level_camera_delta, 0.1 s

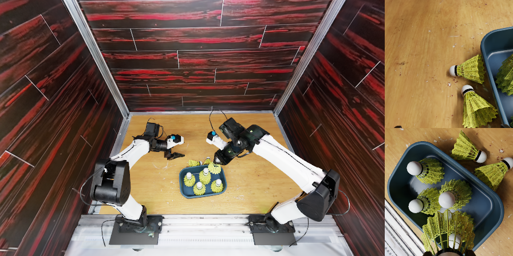R 103 657 343, -43 90 5, 67 27 69, 25. L -69 719 444, 86 50 13, 6 15 -99, 70. Camera 884, -2 77 63, 100 2 0

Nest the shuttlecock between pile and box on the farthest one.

R469502446524477483494 L475565494524526495489
